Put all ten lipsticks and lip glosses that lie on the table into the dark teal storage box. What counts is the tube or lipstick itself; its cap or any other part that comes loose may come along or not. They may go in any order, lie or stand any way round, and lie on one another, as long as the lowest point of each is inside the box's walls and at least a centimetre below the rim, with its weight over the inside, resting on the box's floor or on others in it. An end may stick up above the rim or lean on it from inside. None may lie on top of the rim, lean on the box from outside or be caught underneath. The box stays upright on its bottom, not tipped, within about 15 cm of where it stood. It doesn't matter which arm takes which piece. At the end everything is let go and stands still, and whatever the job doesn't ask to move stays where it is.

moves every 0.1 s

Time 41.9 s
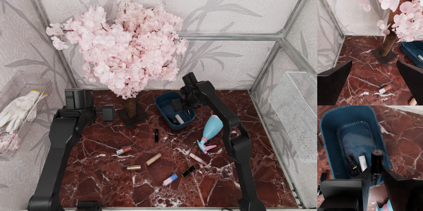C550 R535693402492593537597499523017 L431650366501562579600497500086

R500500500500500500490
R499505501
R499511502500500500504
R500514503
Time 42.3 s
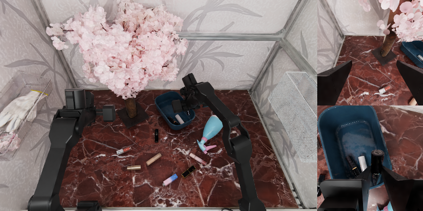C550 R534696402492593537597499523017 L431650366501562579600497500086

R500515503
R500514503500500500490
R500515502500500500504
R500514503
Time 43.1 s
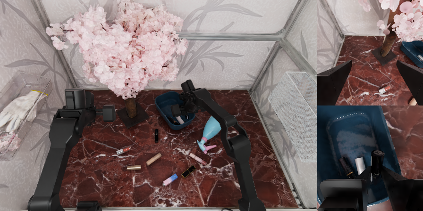C550 R534707404492592537597499523017 L431650366501562579600497500086

R500515502500500500504
R500515503
R500514503
R500508502499500500514
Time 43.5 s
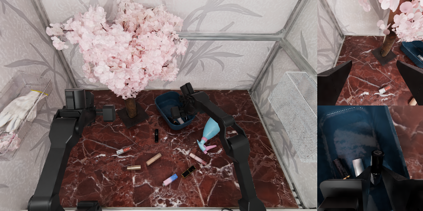C550 R534712405492593537597499523018 L431650366501562579600497500086

R500502500499500500512
R500493499500499500508
R500489499
R501485498
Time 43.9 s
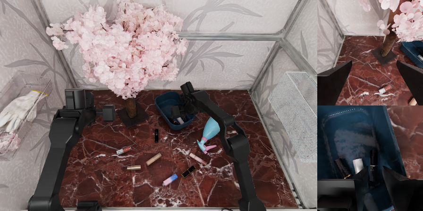C550 R534710405492593537597499523026 L431650366501562579600497500086

R501484498
R501486497500500500512
R502486496500500500512
R502486495499508503506
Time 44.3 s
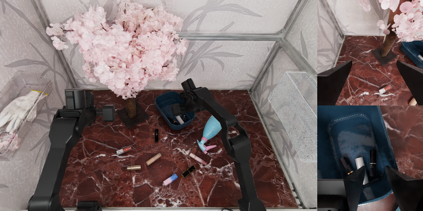C550 R535704404492593537597500522040 L431650366501562579600497500086

R502487495498515506500
R502486495498519508500
R502485495498519508500
R502486495498519508500
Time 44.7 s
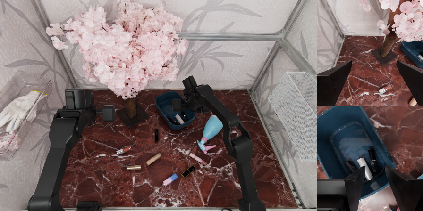C550 R535698402492593537599510497039 L431650366501562579600497500086

R502486495498519508500
R502486495499511505500
R502486495500504502500
R502492497
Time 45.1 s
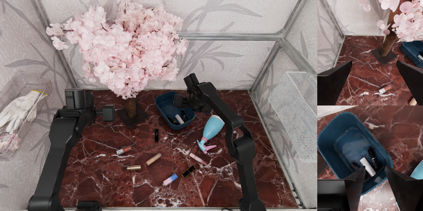C550 R535693400492592537597515484039 L431650366501562579600497500086

R501497499
hold
hold
R490504496499499499500
R463513482498497496500
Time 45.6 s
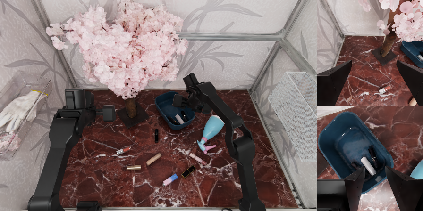C550 R532693399492593537598514484039 L431650366501562579600497500086

R432522463497494493500
R414528446497492491500
R416528437498491490500
R430524441500492491500
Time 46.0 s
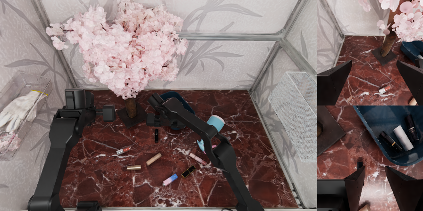C550 R501704377500594533600501496039 L431650366501562579600497500086

R457515459501495494500
R484506483
R499501498
R502501501
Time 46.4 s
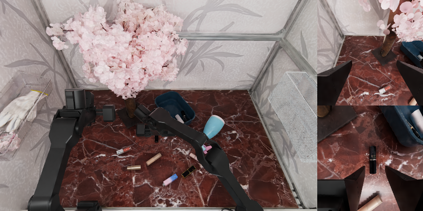C550 R494706370503594534600497499039 L431650366501562579600497500086

hold
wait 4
R499505502
R500511503
R499513503
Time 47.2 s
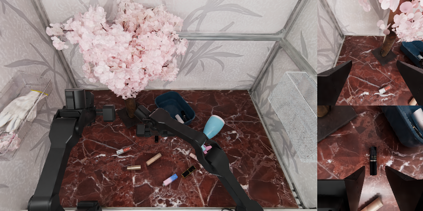C550 R493709371503594534600498498039 L431650366501562579600497500086

R500515503
R500514503
R500514503
R500514503
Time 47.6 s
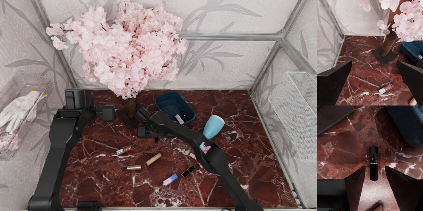C550 R494714372503594535600498498039 L431650366501562579600497500086

R499514503
R499513504
R500513504
R500508503500499500471
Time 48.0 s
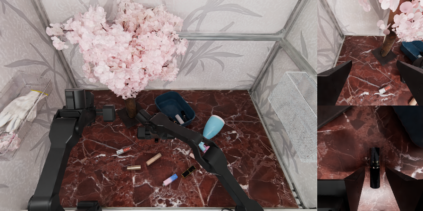C550 R494719373503594534600498498032 L431650366501562579600497500086

R500503502500499500471
R500501501500499500485
R500500500500500500494
R500495500499500500494
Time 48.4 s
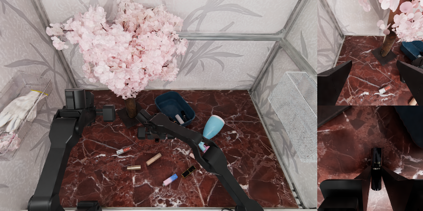C550 R494719374503594534600498499017 L431650366501562579600497500086

R500488500500500500494
R500484501
R500485501
R501485502501492501490
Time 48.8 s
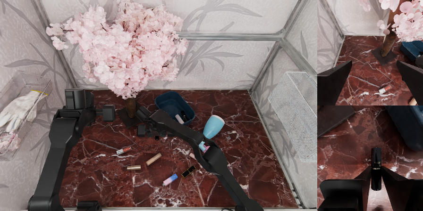C550 R494714374502594535600498501017 L431650366501562579600497500086

R502487504503484502490
R502487506504480502504
R502487506504480502500
R502486506504480502500
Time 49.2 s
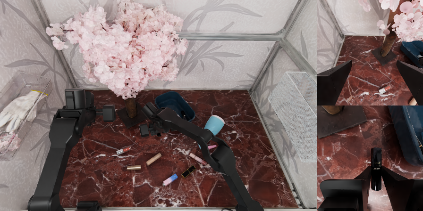C550 R495709377489592537596500526017 L431650366501562579600497500086

R502487506505479502500
R503487506505480502490
R503487506504480502490
R502492503502488501504
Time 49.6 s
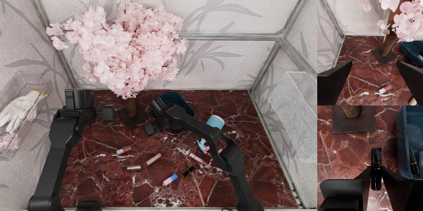C550 R496704380476590537586501551017 L431650366501562579600497500086

R501497501501496500500
hold
hold
R500501500500500500490
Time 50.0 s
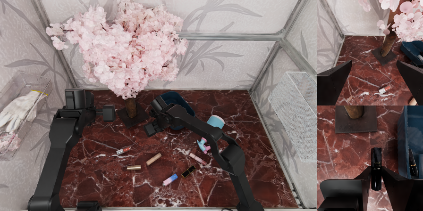C550 R496704379476590537585501552017 L431650366501562579600497500086

hold
R500501500500500500504
hold
hold
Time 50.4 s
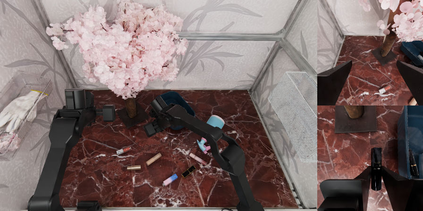C550 R496704379476590537585501552017 L431650366501562579600497500086

L503504500499502501500
L510515500495506504500
R500500500500500500490 L520530499490513508500
L529542495485520512500
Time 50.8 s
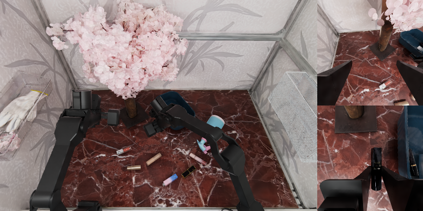C550 R496704379476590537585501552017 L437658366506569572599504488086

R500500500500500500504 L536553490482526515500
L540559483481530518500
L541563475479534519500
L539562467479537519500
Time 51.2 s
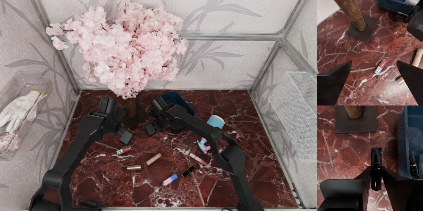C550 R496704379476590537585501552017 L452681358513588545582517445086

R500500500500500500490 L535559461479539518500
L529554456480539517500
R500500500500500500504 L523547455481537515500
L516540458483534513500
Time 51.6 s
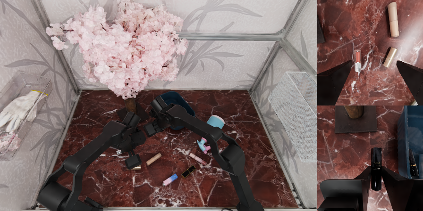C550 R496704379476590537585501552017 L463701341507599513538509408086

L511530463486529511500
L506521472489521508500
R500500500500500500490 L502512483493512505500
R500500500500500500504 L500505494497505502500
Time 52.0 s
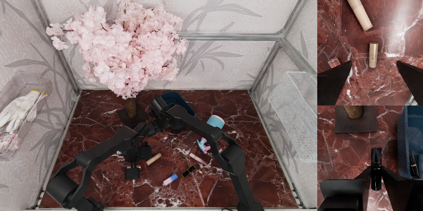C550 R496704379476590537585501552017 L466709332499600498513499401086

hold
hold
hold
R500500500500500500490
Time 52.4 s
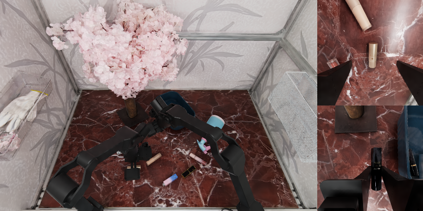C550 R496704379476590537585501552017 L466709332499600498512498401086

R510497508499500499490
R537490527498502498504
R568481544497503497500
R588477549497504496500
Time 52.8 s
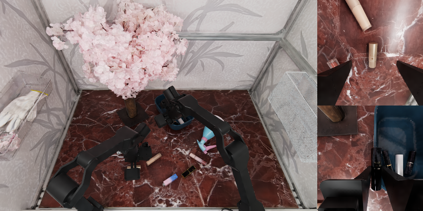C550 R515699391479591535587501549017 L466709332499600498512498401086

R586478538497503497500
R559485522498502498490
R524494508
R503499501499499500504
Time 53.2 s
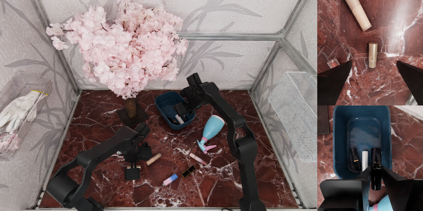C550 R535693400482593533588500547017 L466709332499600498512498401086

R498501499
hold
hold
hold
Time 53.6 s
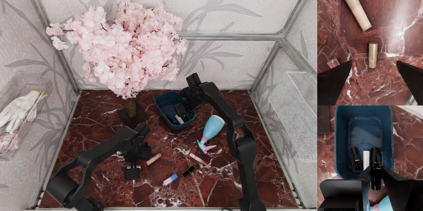C550 R534694399482593533588500548017 L466709332499600498512498401086

R500505501 L500503500500500500460
R499510501 L500505500500500500460
R499513502 L499507499500501500466
R498514502 L499507500500502500488
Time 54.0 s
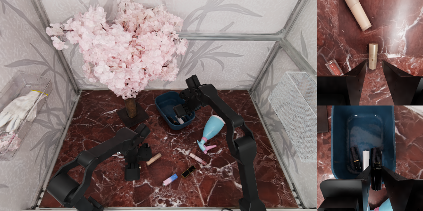C550 R534697400482593533588500548017 L465711332499600498511498401035

R498512503 L499510500500502500507
R499513502 L498512500
R499513502 L499514499
R498513502 L499514500
